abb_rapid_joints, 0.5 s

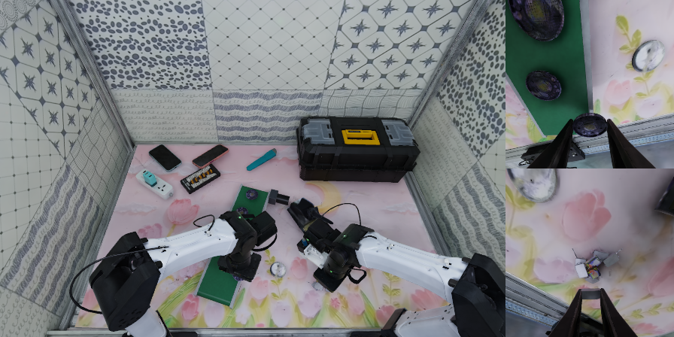R joints 42 80 46 -55 1 -3, 159 -158 56, 0 0 -100, 71 -71 0, 22. L joints -52 93 63 -62 -2 -30, 174 92 78, -2 2 -100, -37 -93 -1, 43. Camera -111 59 887, 64 0 -77, 0 -100 0
T_ROB_R: MoveAbsJ [41.8,80.0,46.0,-55.0,1.1,-2.9], vmax, fine, tool0;
T_ROB_R: g_MoveTo 21.8;
T_ROB_L: MoveAbsJ [-52.0,93.0,63.4,-61.6,-1.9,-29.7], vmax, fine, tool0;
T_ROB_L: g_MoveTo 43.1;

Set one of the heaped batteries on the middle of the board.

T_ROB_R: MoveAbsJ [31.3,72.3,41.8,-59.1,1.2,-9.5], vmax, fine, tool0;
T_ROB_R: g_MoveTo 17.5;
T_ROB_L: MoveAbsJ [-56.9,107.1,79.5,-63.1,-2.0,-36.2], vmax, fine, tool0;
T_ROB_L: g_MoveTo 32.2;
